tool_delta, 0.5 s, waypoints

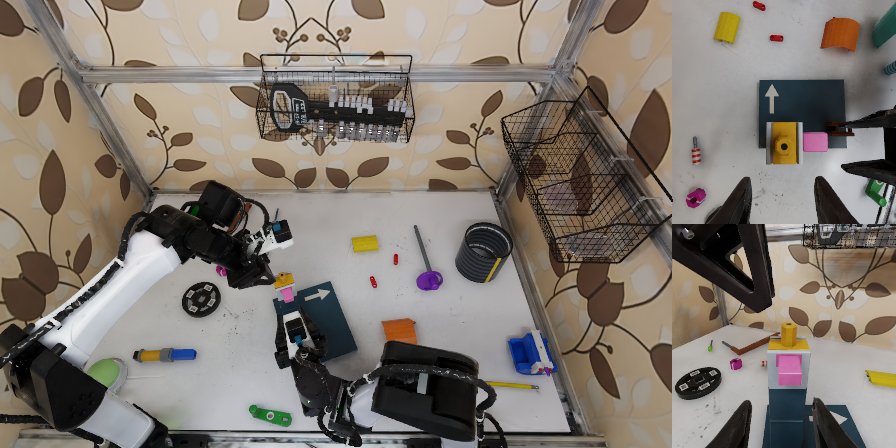R -107 733 346, -34 -2 94, 94 -1 34, 42. L -155 662 413, 47 86 18, 33 1 -94, 42. Camera 901, -1 78 63, 100 2 0

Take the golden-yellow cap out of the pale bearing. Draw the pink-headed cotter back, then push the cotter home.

R505503536502500501499 L502500544501499500499
